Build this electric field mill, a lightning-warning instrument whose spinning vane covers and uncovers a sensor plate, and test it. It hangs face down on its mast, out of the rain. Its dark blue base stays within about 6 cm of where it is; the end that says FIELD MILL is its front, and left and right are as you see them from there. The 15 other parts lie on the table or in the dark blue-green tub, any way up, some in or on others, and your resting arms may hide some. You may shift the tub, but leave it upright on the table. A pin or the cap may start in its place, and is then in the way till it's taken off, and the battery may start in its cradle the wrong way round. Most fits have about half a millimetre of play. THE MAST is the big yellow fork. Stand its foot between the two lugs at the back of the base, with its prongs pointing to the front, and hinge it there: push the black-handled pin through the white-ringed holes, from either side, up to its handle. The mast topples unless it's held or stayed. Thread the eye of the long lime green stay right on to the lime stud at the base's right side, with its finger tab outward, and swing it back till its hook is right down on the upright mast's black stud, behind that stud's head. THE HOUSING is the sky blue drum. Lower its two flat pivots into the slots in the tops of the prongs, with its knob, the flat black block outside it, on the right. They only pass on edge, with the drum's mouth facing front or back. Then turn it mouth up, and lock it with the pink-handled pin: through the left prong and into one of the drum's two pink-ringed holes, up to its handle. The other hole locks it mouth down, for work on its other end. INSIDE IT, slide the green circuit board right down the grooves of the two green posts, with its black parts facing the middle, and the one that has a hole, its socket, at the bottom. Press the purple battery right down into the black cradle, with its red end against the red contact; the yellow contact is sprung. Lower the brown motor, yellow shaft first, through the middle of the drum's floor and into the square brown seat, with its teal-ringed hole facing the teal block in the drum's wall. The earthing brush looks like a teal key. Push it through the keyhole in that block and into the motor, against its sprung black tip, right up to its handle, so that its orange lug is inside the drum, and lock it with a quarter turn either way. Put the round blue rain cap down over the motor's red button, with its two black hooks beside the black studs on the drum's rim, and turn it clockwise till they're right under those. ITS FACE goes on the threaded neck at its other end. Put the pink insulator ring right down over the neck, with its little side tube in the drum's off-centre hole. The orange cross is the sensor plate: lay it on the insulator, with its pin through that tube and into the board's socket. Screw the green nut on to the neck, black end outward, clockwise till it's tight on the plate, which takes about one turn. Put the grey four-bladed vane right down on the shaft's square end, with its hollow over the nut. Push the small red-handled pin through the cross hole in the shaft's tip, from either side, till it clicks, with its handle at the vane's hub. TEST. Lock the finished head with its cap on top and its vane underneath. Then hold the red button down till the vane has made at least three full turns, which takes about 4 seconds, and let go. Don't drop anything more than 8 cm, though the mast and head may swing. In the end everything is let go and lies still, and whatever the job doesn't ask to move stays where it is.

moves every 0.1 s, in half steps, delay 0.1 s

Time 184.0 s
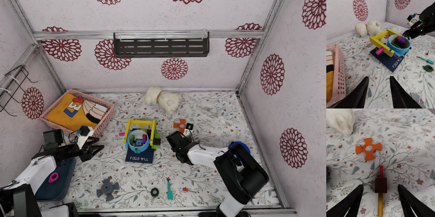C550 R531712371519571568596502471071 L430688355571544555562496422044

R504500502 L503486486517508495500
L507482490514508495500
L509482492514508495500
L509484492511508495500
L509484492511508495500
